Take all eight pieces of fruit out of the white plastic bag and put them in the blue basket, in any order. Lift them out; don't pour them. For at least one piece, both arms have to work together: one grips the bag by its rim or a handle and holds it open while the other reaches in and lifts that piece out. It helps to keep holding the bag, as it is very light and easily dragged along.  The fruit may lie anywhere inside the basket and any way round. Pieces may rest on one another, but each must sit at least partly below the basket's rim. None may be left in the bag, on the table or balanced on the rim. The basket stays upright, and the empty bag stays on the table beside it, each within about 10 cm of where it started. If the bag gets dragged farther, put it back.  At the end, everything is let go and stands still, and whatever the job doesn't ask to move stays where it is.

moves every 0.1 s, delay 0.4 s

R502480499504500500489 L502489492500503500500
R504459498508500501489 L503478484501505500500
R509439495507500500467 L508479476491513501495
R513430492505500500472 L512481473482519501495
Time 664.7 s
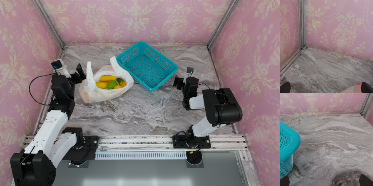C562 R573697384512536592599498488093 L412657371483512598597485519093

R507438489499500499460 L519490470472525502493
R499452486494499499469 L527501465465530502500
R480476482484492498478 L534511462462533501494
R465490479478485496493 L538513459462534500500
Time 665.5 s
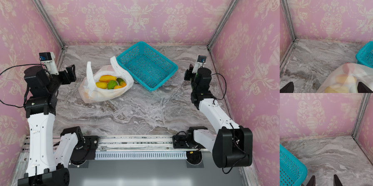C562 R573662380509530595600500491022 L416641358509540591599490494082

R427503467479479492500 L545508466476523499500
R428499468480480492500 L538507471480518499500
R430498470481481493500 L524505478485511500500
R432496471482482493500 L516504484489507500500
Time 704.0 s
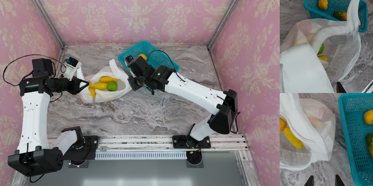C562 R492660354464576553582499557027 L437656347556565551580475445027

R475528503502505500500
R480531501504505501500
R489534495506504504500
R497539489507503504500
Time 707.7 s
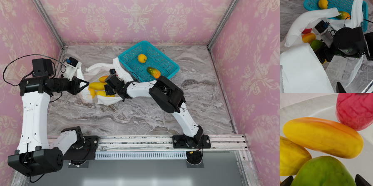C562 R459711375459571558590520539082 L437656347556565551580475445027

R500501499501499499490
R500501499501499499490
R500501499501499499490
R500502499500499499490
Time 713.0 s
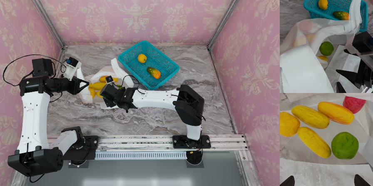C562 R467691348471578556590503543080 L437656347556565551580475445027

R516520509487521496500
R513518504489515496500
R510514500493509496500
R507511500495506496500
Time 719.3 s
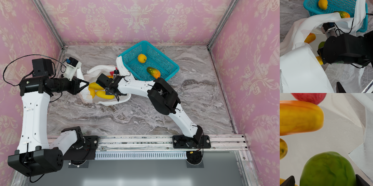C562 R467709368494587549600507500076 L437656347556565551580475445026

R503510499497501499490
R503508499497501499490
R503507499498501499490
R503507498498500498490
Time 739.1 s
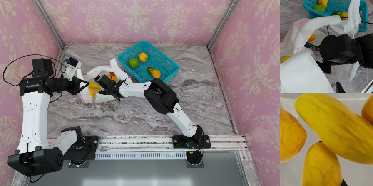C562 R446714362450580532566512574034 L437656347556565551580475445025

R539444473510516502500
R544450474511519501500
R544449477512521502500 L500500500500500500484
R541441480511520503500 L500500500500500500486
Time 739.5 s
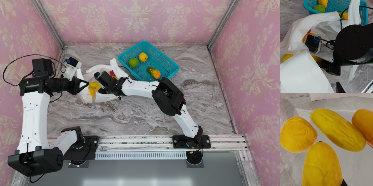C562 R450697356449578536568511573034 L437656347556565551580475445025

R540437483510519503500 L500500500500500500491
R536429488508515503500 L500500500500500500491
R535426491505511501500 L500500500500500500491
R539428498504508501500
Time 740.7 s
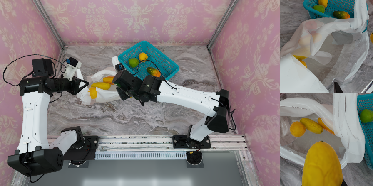C562 R487658344464574557585501552034 L437656347556565551580474446020

R524509561497486507500
R516514565497485508500
R512514568498484508500
R505513561500485509500
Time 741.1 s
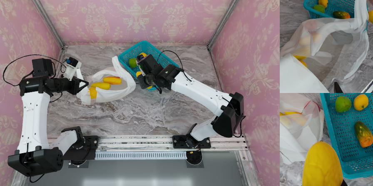C562 R509666360471581551588500548034 L437656347556565551580474446020

R501515553502486509500
R494523537503487508500
R490529526503489507500
R486534517504491506500
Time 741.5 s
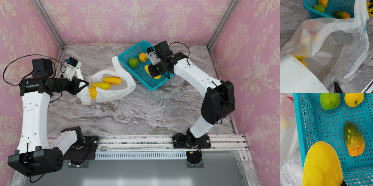C562 R520677381467586540585508552034 L437656347556565551580474446020

R485541512504493506500
R486543508503495505500
R488540509504496505500
R489527510506497505500
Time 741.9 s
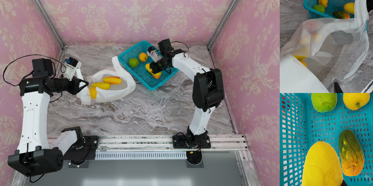C562 R521691392460586532579515559034 L437656347556565551580474446020

R489517510507497505500
R490509510507498505500
R491506509506498504500
R493503507505498504500
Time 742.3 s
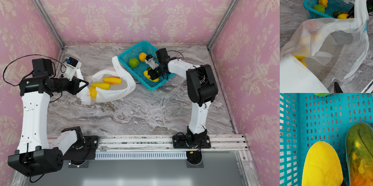C562 R520709391458587528577518561033 L437656347556565551580474446020

R493501506504499503500
R494498505504499503525
R495498504503499503525
R497498503503499502515
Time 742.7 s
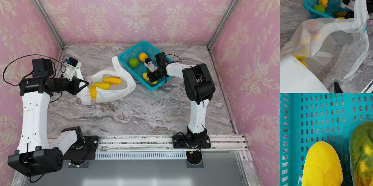C562 R518713392457585530577517562033 L437656347556565551580474446020

R497498503502499502500
R497498502
R497498502
R498498502
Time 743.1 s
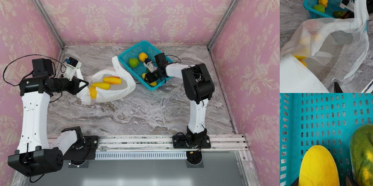C562 R518714393456584531576517562057 L437656347556565551580474446020

R499498501
hold
hold
hold
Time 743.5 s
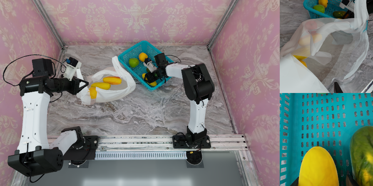C562 R517713393455583532576517563057 L437656347556565551580474446020

hold
R501483503503500501500
R500467505505500502500
R502447504506500502500
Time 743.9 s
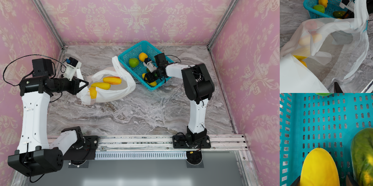C562 R517713393454583532575518563057 L437656347556565551580474446020

R504429504506501502500
R507412504507502501500
R511407501507503500500
R513415490504505498500
R514426480502506497500
R505440464501509496495
R498450452502513496495
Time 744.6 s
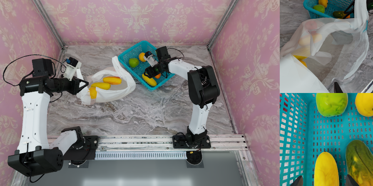C562 R516692395452579538575515565057 L437656347556565551580474446020

R485459437503515496490
R481468430503517496490
R481480432502520495490
R483487438502522494490
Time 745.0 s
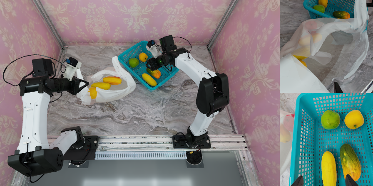C562 R517672388455578544578511562053 L437656347556565551580474446020

R482489448504524494490
R482486457506526494490
R475484474506523496490
R466483490506519498491
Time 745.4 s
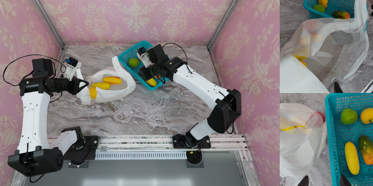C562 R503664363459578548581506558038 L437656347556565551580474446020

R457492507505516499495
R453499514504513499500
R456508517504510499500
R461514514504507500500
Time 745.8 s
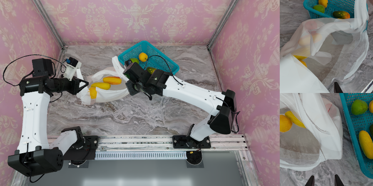C562 R488662348468578554587501549024 L437656347556565551580474446020

R476515507505506502500
R483511504507504505500
R495510492509501507500
R505515483510497508500
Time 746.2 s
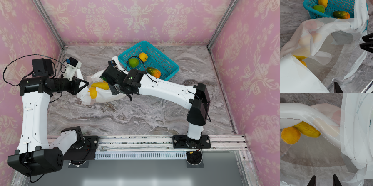C562 R472668351474579555590499544022 L437656347556565551580474446020

R509526481509497506522
R504525488509497507522
R493524502508499508540
R490528510507499507536
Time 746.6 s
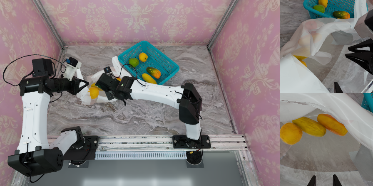C562 R470681347475579555589497545022 L437656347556565551580474446020

R480525521505492502521
R475527529502485496500
R469521537500477491500
R465510541500472490500
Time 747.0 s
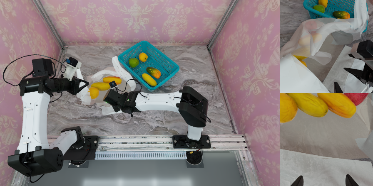C562 R473695342470578556587497550075 L437656347556565551580474446020

R465504539501468488500
R468503535502465487500
R471501531505465488500
R473500529507465490500
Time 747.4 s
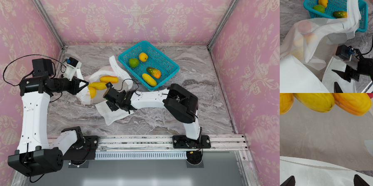C562 R465705352466580549577493564078 L437656347556565551580475445020

R478498525507469492500
R480496522507472493500
R487495515506479495500
R491496510504485496500
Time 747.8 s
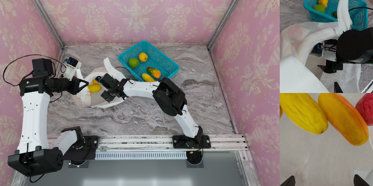C562 R454706364458582540552486584078 L437656347556565551580474446020

R497498504502491497500
R499500503501495497500
R502501503500498497500
R503501504
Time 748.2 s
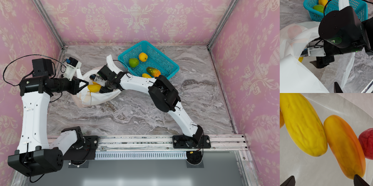C562 R448705370453581535531478593078 L437656347556565551580474446020

R503500504
R503500505
R503500505
R502500504
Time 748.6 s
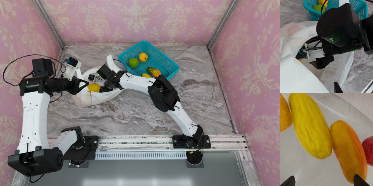C562 R447705370452581533526477594078 L437656347556565551580474446020

R502501502
hold
hold
hold
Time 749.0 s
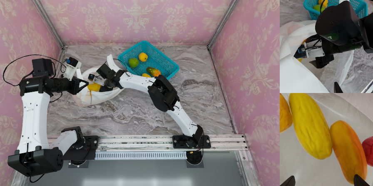C562 R448704371453582533526477594078 L437656347556565551580474446020

hold
hold
R496499500501498501500
R493499499502497501500
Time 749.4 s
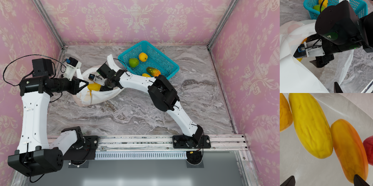C562 R448705371453582532526478594078 L437656347556565551580474446020

R485499499503492501500
R477498498505488501500
R472497496505484501500
R471498493505482501500
R474498490504482500495
R476498488503483500495
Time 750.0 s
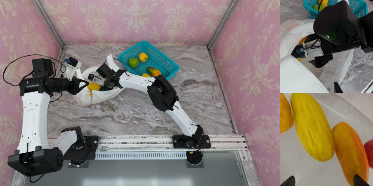C562 R445705372452581533522475594078 L437656347556565551580474446020

R481498487502487500500
R486498487501489500500
R491499487500493500500
R493499489500495500500
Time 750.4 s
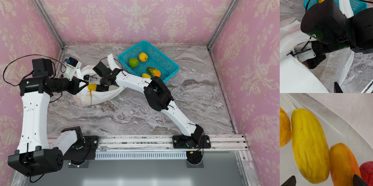C562 R438705374447579530509470595074 L437656347556565551580474446020

R494498490499496501500
R494498490499496501500
R494498491499497501500
R494497491499497501500
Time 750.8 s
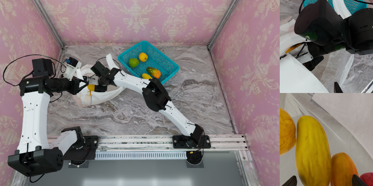C562 R436705373446579528503468595074 L437656347556565551580474446020

R495498492
R496498494
R498499497
hold
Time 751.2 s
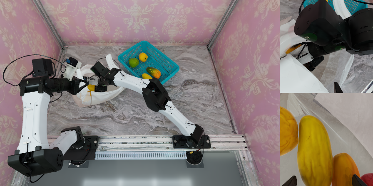C562 R436705372445579527502469595074 L437656347556565551580474446020

hold
hold
hold
R497503500
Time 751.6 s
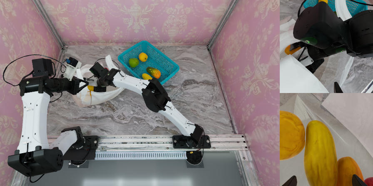C562 R435704370444579526500469595074 L437656347556565551580474446020

R492506499
R485514501502500504500
R480520501503500507500
R479522503504501509500
R479521506504501510500
R483515507504501510500
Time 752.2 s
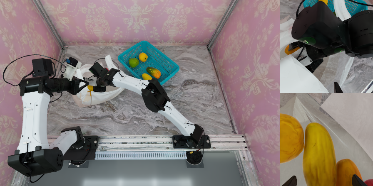C562 R433705371443578526500469595074 L437656347556565551580474446020

R488510506503502508500
R492504504502502506495
R494500504501502505495
R496501502500502504490
